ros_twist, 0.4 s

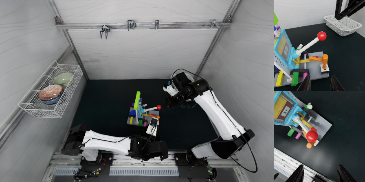R 251 -159 277, 24 26 -93, 46 -88 -13, 52. L 138 -54 223, 89 -31 -34, -33 -94 -1, 33. Camera -134 37 862, 65 1 -76, 0 -100 -1

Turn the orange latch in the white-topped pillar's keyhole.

finished: true
